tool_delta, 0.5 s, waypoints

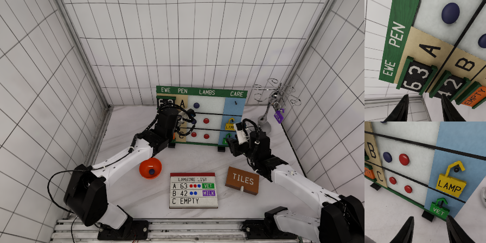R 233 705 489, -33 46 82, 93 0 38, 45. L -55 601 557, 5 35 94, 40 85 -34, 43. Camera 885, 0 76 65, 100 1 0

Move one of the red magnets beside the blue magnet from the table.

R557421570454515520501 L350493439491495411501
